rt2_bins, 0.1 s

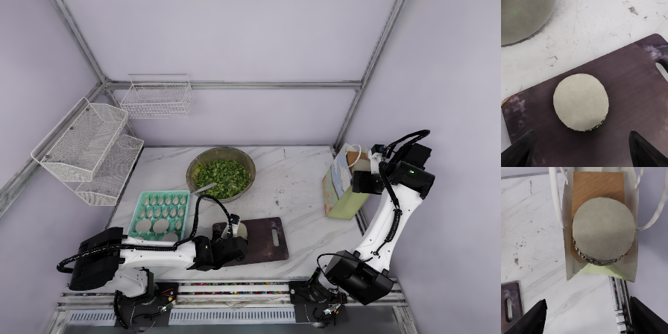R 267 -447 306, 58 -8 -81, -11 -99 2, 79. L 174 -1 74, 63 -25 -73, -35 -94 1, 84. Camera -131 -60 876, 64 -1 -77, -1 -100 0

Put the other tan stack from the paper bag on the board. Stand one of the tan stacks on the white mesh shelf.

0 129 125 128 128 128 127 34 128 128 128 128 128 128 22
